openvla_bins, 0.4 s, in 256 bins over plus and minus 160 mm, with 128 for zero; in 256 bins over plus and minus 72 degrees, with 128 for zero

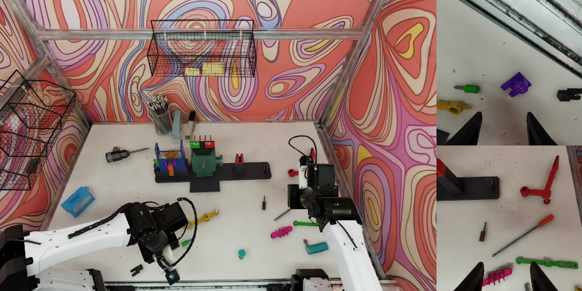R 252 148 783, 1 3 100, 100 0 -1, 50. L -166 324 776, 6 59 81, -86 43 -26, 50. Camera 880, 0 -64 -77

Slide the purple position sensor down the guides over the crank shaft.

127 128 128 128 128 128 139 128 128 128 128 128 128 136
